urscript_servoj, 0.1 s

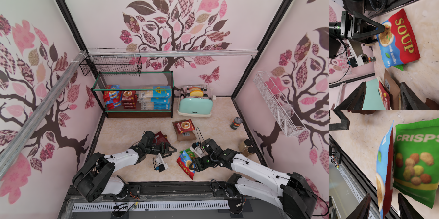R joints 40 58 26 -32 -30 22, 116 -103 66, -2 63 -78, 41 -71 -58, 47. L joints -36 79 27 17 47 117, 187 17 109, 2 -92 -39, -1 39 -92, 57. Camera -123 61 883, 64 0 -77, -2 -100 -1
servoj([0.6902, 1.0203, 0.4603, -0.5596, -0.5195, 0.3797]) # right
rq_move(125) # right
servoj([-0.6215, 1.3837, 0.4667, 0.3028, 0.8279, 2.0336]) # left
rq_move(95) # left

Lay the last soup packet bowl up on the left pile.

servoj([0.6912, 1.0270, 0.4598, -0.5450, -0.4950, 0.3839]) # right
rq_move(123) # right
rq_move(94) # left
